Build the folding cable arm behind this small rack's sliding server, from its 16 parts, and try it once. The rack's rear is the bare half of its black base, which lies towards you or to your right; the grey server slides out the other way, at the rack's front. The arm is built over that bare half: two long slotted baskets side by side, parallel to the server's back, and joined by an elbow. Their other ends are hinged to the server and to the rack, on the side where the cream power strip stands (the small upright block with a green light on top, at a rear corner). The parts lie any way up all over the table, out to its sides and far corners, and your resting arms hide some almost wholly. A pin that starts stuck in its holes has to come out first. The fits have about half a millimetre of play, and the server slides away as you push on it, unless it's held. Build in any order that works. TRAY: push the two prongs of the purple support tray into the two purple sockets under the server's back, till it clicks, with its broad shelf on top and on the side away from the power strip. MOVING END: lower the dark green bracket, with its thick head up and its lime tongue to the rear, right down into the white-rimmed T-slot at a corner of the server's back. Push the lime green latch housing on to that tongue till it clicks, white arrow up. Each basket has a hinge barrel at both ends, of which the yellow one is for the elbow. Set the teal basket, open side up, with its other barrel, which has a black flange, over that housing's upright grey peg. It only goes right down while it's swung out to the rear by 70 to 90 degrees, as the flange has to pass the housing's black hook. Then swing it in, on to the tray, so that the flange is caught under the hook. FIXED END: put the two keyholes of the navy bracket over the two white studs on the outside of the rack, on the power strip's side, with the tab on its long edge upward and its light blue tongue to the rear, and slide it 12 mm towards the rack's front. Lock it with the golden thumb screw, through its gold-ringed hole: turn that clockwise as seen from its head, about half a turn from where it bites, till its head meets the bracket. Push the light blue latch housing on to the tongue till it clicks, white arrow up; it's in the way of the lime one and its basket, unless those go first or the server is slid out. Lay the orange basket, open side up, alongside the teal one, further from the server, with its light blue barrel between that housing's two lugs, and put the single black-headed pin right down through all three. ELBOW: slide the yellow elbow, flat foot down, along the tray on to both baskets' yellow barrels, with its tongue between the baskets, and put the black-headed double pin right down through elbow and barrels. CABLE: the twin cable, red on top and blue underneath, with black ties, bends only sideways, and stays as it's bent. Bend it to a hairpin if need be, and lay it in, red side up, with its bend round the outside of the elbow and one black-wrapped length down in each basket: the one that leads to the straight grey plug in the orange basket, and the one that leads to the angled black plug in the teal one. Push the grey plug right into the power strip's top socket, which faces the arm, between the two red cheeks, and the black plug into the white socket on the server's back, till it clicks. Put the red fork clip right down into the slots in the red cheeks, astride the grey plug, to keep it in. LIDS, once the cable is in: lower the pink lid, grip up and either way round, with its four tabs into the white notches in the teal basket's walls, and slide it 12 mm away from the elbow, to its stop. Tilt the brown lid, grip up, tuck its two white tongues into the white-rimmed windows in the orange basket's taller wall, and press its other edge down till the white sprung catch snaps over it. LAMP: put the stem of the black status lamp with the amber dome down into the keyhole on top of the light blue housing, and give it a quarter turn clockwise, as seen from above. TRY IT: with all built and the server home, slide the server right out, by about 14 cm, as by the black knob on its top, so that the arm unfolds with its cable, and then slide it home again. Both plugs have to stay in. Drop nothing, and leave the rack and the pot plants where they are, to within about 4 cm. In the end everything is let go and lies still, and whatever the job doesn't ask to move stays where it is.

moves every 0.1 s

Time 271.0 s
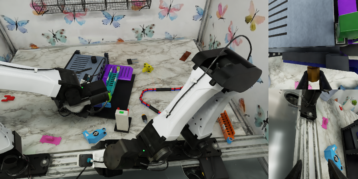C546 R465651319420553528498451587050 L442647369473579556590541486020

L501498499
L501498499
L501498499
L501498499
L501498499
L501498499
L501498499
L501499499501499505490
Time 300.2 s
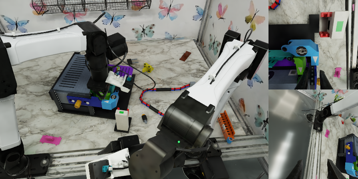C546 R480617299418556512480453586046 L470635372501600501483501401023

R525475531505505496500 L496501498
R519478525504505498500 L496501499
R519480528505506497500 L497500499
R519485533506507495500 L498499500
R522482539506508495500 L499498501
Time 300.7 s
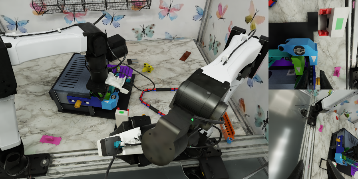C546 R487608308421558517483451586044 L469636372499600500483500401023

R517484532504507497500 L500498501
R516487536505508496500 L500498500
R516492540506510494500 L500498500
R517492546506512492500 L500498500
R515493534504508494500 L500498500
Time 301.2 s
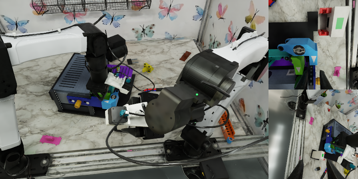C546 R492603323426560529493449586044 L469636372499600500483500401023

R514497534504507493500 L500498500
R513503536504508491500 L500498500
R513505543505510489500
R511504530504506491500
R512506527503505491500
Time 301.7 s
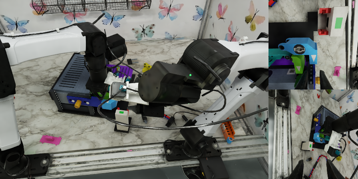C546 R496603338435564542502447584044 L469635372499600501483501401023

R514508529502505490500
R517511538501509489500
R514512525501505490500
R517515520500503489495
R520516520499504489495
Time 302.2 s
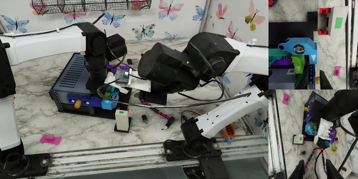C546 R502604351447567551510446583041 L469635372499600501483501401023

R527517529499509488500
R521514519499505490500
R523515515497505490500
R527517515496506490500
R535519520495510490500
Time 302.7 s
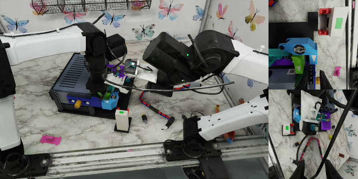C546 R512608362462572558521446581040 L469635372499600501483501401023

R537521520494510490500
R536521518493510490500
R529520513493508491500
R524521515492508492500
R521523519491508493500
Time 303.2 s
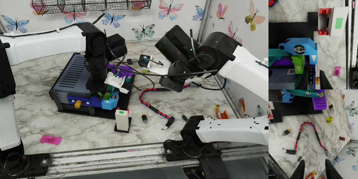C546 R527614371482578560534448578040 L469635372499600501483501401023

R516520519492508494500
R510521523492507495500
R506522527492508496500
R505521526492508497500
R509522525492509498491
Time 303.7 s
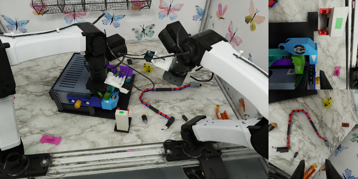C546 R534622382500584554545452575038 L469635372499600501483501401023

R513523524493510499491
R514521519494509500495
R518522516493509500500
R522523515492510501500
R522522512492510501500
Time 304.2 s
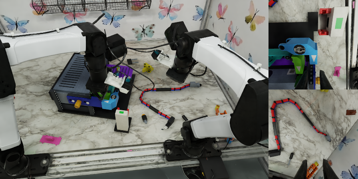C546 R544630390512589545558457570031 L469635372499600501483501401023

R526523508491512502500
R528524505491513503500
R524521502492511503500
R526521497491511503500
R527521494490512504500
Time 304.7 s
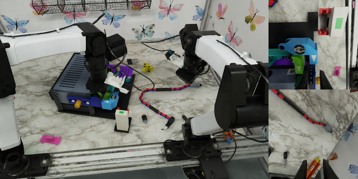C546 R556637392519592535572463559031 L469635372499600501483501401023

R524519493491511504500
R526519487490512505500
R526519483490512506500
R523517482491511506500
R521518477490511507500
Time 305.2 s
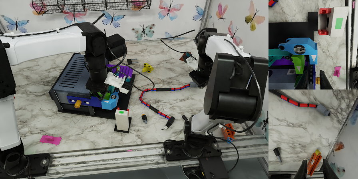C546 R570642389522595523584469544031 L469635372499600501483501401023

R520518473490513508500
R515516476491510508500
R514517471491512510495
R514518467491513511495
R508516471491510511500
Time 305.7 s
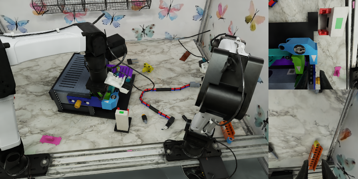C546 R581646380521597513594476526026 L469635372499600501483501401023

R505516470492510511500
R501514473493509512500
R501514472493510512500
R497511478494507510500
R493511481495505510500
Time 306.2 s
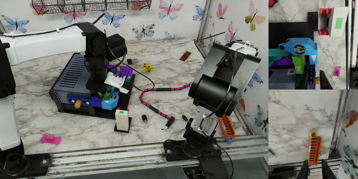C546 R587649373517598507598482512026 L469635372499600501483501401023

R492510481495504510500
R492509481496505510500
R492508483496504510500
R490508485496503510500
R490508486496503510500
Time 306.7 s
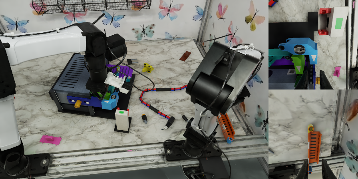C546 R589650368514599505599486504026 L469635372499600501483501401023

R489509485496503510500
R489508486496503510500
R488507488496501509500
R487506491497500509500
R486506493497499508500
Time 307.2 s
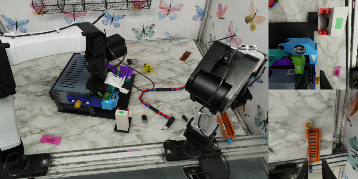C546 R590651366512599503599488500026 L469635372499600501483501401023

R486505493497499508500
R486505494497499508500
R486505494497499508500
R488505495498499507500
R492503496498499505500
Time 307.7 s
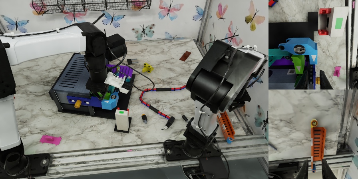C546 R587652365507600501600493501026 L469635372499600501483501401023

R495501497
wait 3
R502499501
R502499501
R502499501
R502499501
R502499501
R502499501
hold
R502510502
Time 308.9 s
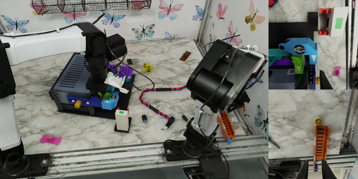C546 R586653364504600500600496502026 L469635372499600501483501401023

R502519502
R501520501
R501521501
R503519503
R503516503
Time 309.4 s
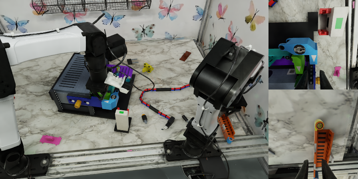C546 R586659364504600500600496502026 L469635372499600501483501401023

R502515502501500499495
R502513502501500499495
R501513501
R500511500
R500511500
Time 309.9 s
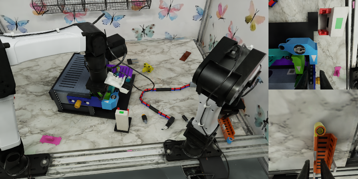C546 R587663365504600500600496502022 L469635372499600501483501401023

R500511500
R500512499
R500509499
R500506500
R500504500
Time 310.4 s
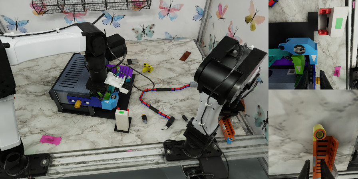C546 R587666365504600501600496501022 L469635372499600501483501401023

R499504499
R498504499
R498504498
R498503498
R499502499
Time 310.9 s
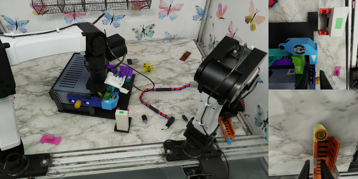C546 R587667365504600500600496502022 L469635372499600501483501401023

hold
hold
hold
R499500500500500500494
R499500500500500500494
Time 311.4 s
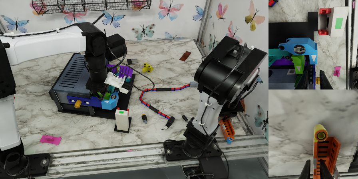C546 R587667365504600500600496502018 L469635372499600501483501401023

R500500500500500500489
R500500500500500500491
R500499500500500500493
R500499500500500500495
hold
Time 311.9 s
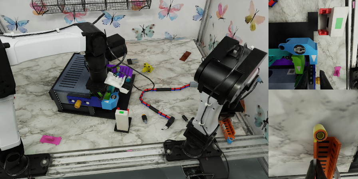C546 R587667365504600500600496502004 L469635372499600501483501401023

hold
hold
R500500500500500500504
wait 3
R500486502 L499494496507501503500
R500471503 L497488491514503506500
R498466517500501499500 L496488489518504507500
R497467530 L495488491520503506500
R492475537500503500500 L494491498521502505500
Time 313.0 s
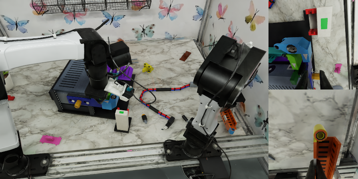C546 R586658371506600502600494504004 L469634366493599515476513404023

R489481536499506501500 L495495502521501503500
R487483536499507501500 L497497502521501502500
R486483537500507500500 L499497502522501501500
R483483537500508500500 L501494502522501499500
R481484536500508500500 L501494503523501498500
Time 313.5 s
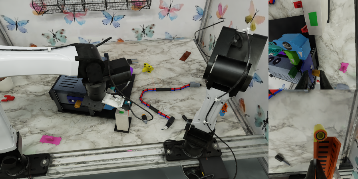C546 R580652387504600502600495502004 L467635362489593536470531410023

R479485535500508500500 L501492503523501497500
R476486534500508499500 L501491503523501495500
R474486533500508499500 L502490503523501494500
R472486532500507499500 L502489503523501494500
R471487529500507499500 L502487503522501493500
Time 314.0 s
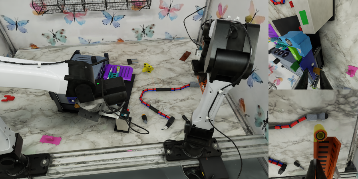C546 R569647401504600503600496500004 L466635359493583556465551421023

R470488528500507499500 L502487502522501492500
R469489526500508499500 L501487502522501491500
R467489525500508499500 L502487504518500492500
R465489523501507499500 L504487506513499493500
R464490521501507499500 L505488508509498494500
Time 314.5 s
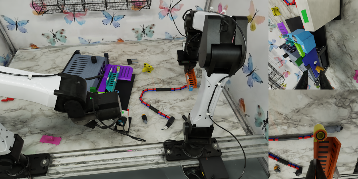C546 R554643412503600504600497497004 L465634358499572569466565432023

R463491519501507499500 L504490506506498496500
R462492518500507499500 L503492505505498497500
R461492517500507499500 L502492504505499497500
R460492514501507499500 L502493504504499497500
R459492511501507499500 L502495502503500498500
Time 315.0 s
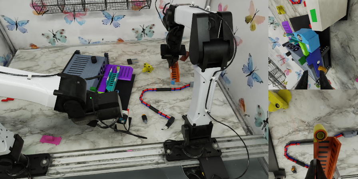C546 R537640418503600504600497494004 L466632359500569572468568434023

R459493509501506499500 L501497501
R458494508501506499500
R458495506500506499500
R457495504500506499500
R457495501501506499500
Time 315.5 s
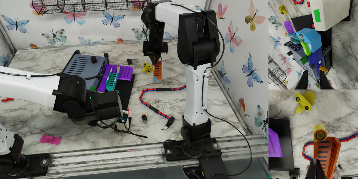C546 R519639420502600505600498492004 L466631359501568573469570435023

R457495498501507499500
R457496497501507499500
R457496496501506499500
R458497495501506499500
R462498493501506499500
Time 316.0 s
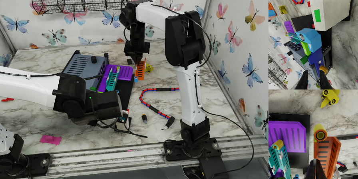C546 R500637418501600505599499490004 L466631359501568573469570435023

R473498495501506499500
R479499495501506499500
R482499496501505499500
R481499496501504499500
R482499497501503499500
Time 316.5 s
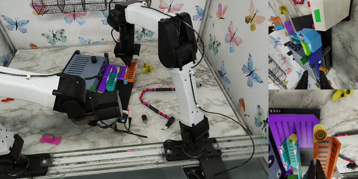C546 R491637415501600505599500486004 L466631359501568573469570435023

R485499498501503499500
R488500499501503499500
R490500499501503499500
R490500499
R489500499
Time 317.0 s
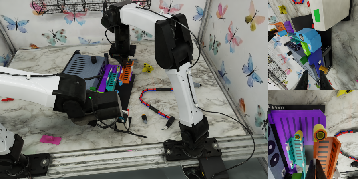C546 R487637413501600504599499485004 L466631359501568573469570435023

R489499499
R492500500
R495500501
R497500502
R498500503
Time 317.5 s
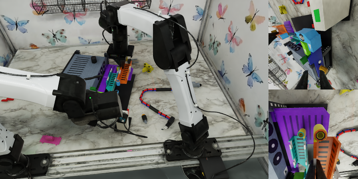C546 R485637413501600504599499484004 L466631359501568573469570435023

R498500503
R498500503
hold
hold
hold
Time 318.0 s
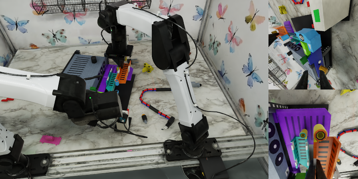C546 R484637413502600505599499483004 L466631359501568573469569435023

hold
hold
hold
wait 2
R500508499
R499514498
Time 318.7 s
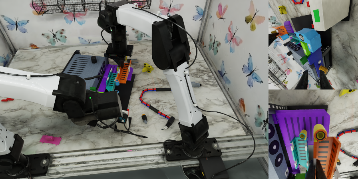C546 R485637413502600505599499483004 L466631359501568573469569435023

R499520497
R498519497
R496514499
R496507501503500502500
R497505501503500502500
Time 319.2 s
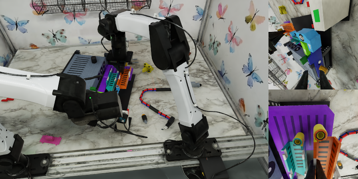C546 R484644412504600504599497484004 L466631359501568573469569435023

R498505500503500502500
R499506499
R499505499
R498503500502500502500
R498499501503500503500
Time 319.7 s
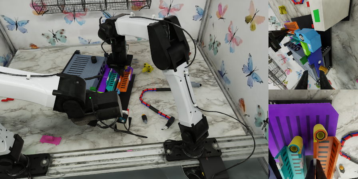C546 R484648412504600504599497484004 L466631359501568573469569435023

R498497500502500502500
R499496499
R499496499
R500496499
R499496499
R500496499
R500496499
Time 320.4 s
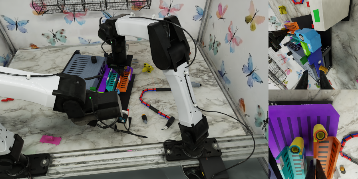C546 R484648412503600505599497483004 L466631359501568573469569435023

R499496499
R499496499
R499497500
R500497500
hold
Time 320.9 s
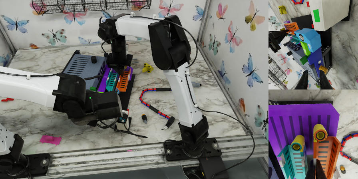C546 R484648412503600506599498484004 L466631359501568573469569435023

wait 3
R501500498
R501500497
R501501495
R500501495
R499501495
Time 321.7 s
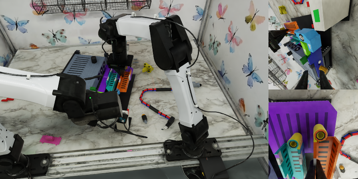C546 R485647411503600506599498483004 L466631359501568573469569435023

R498502496
R498502497
R498502497
R498501497
R498501497
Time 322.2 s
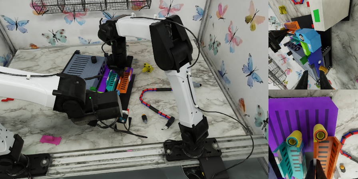C546 R484648410503600506599498483004 L466631359501568573469569435023

R498501495499499500500
R498502493
R498502491
R498501490
R497501493
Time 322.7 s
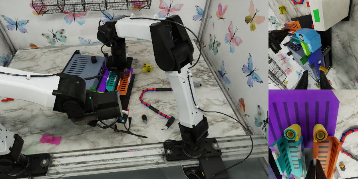C546 R484648407503600505599498484004 L466631359501568573469569435023

R497501497
R498502497
R498502497
R498502497
R498502497
R499502497
R499502497
R499502497
R500502497
R500502497
R500502498
R500502498
R500501498
R500501498
R501502498
R501502498
R501501498
R500501498
R500501499
R500502500
R500501500498500500514
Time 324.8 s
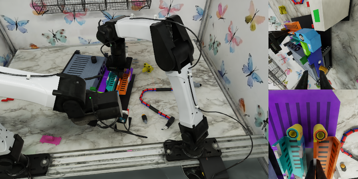C546 R484648407503600506599498484006 L466631359501568573469569435023

R500501500498500500508
hold
R501501507
R502501510
R502501510
R500501509
